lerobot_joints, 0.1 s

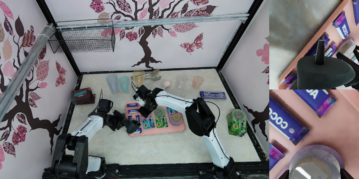R joints 46 133 107 -51 -1 -4, 347 56 30, 15 18 -97, 75 -66 0, 64. L joints -8 78 36 -25 33 -64, 261 187 66, 27 -56 -78, 69 -45 57, 33. Camera -120 76 886, 60 5 -79, 2 -100 -5
{"right_j1.pos": 46.1, "right_j2.pos": 132.6, "right_j3.pos": 106.6, "right_j4.pos": -50.6, "right_j5.pos": -0.7, "right_j6.pos": -3.5, "right_grip.pos": 70, "left_j1.pos": -8.1, "left_j2.pos": 78.0, "left_j3.pos": 36.4, "left_j4.pos": -25.4, "left_j5.pos": 32.8, "left_j6.pos": -63.8, "left_grip.pos": 36}

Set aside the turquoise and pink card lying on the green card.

{"right_j1.pos": 46.1, "right_j2.pos": 132.6, "right_j3.pos": 106.4, "right_j4.pos": -50.6, "right_j5.pos": -0.8, "right_j6.pos": -3.6, "right_grip.pos": 63, "left_j1.pos": -8.1, "left_j2.pos": 78.0, "left_j3.pos": 36.4, "left_j4.pos": -25.4, "left_j5.pos": 32.8, "left_j6.pos": -63.8, "left_grip.pos": 0}
